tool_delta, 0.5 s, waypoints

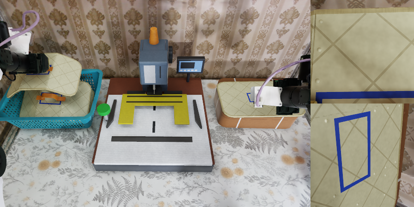R 358 521 481, -1 71 70, 0 -70 71, 0. L -418 479 605, -3 66 75, 100 2 2, 51. Camera 704, -2 75 66, 100 2 0

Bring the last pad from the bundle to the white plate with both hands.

R500500500500499500500 L447513530495485501489
